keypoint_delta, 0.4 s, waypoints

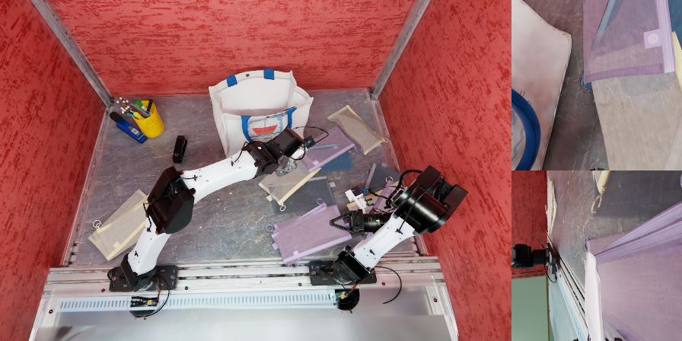R 245 862 263, -93 37 10, 37 92 9, 20. L 96 806 477, 32 78 54, 47 36 -80, 2. Camera 934, -1 88 47, 100 1 0

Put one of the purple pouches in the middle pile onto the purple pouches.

R512500506506531511550561522 L500503501498498501503502494
